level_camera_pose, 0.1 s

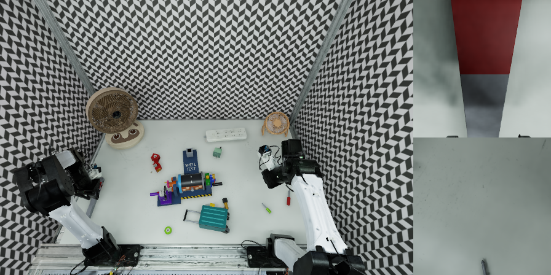R 233 686 361, -17 91 38, 91 0 42, 16. L -527 837 342, 0 96 -26, 100 0 1, 35. Camera 871, -1 77 64, 100 1 0
R558672340483591538591500542016 L368709335500596474600500501035

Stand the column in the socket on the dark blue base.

L368713334500597475600500501035
